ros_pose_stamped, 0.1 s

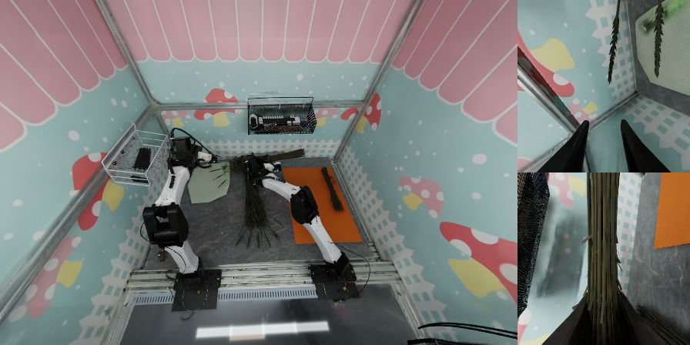R 564 -42 187, 83 -52 -19, -31 -15 -94, 38. L 540 340 286, 88 6 -48, -47 29 -83, 43. Camera -126 55 884, 65 -4 -76, -5 -100 2
right_pose: {position: {x: 0.5645, y: -0.0422, z: 0.1872}, orientation: {x: -0.471, y: 0.613, z: -0.595, w: 0.221}}
right_gripper: {position: 0.0376}
left_pose: {position: {x: 0.5396, y: 0.3404, z: 0.2861}, orientation: {x: -0.524, y: 0.681, z: -0.285, w: 0.425}}
left_gripper: {position: 0.0434}

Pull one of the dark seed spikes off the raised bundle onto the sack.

right_pose: {position: {x: 0.5634, y: -0.0440, z: 0.1978}, orientation: {x: -0.454, y: 0.618, z: -0.600, w: 0.230}}
right_gripper: {position: 0.0000}
left_pose: {position: {x: 0.5352, y: 0.3312, z: 0.2894}, orientation: {x: -0.526, y: 0.683, z: -0.284, w: 0.420}}
left_gripper: {position: 0.0422}
